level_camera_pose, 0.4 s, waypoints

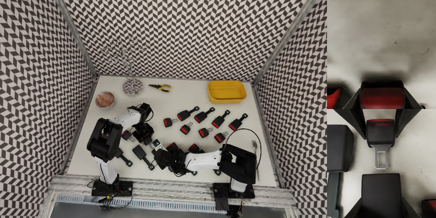R -18 951 291, -42 77 48, 76 0 65, 49. L -95 952 380, 18 97 -18, 75 -2 66, 50. Camera 971, 0 85 53, 100 0 0
R495738323458577548576500565049 L476738345518597482575498566050

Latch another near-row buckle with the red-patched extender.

R495738323458577548576501565034 L477738344518597484575497566034
